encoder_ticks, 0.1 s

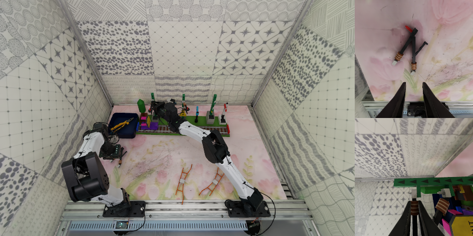R joints 42 151 130 21 1 89, 550 198 210, 75 66 -2, -1 -2 -100, 16. L joints 21 87 59 -60 1 17, 241 394 87, 5 -3 -100, 8 -100 3, 33. Camera -135 44 878, 64 0 -76, 0 -100 0
2529,3770,3522,2286,2059,3056,16,2292,3033,2715,1367,2060,2241,33

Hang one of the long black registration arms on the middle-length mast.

2534,3769,3513,2298,2064,3051,0,2293,3052,2675,1425,2064,2243,45
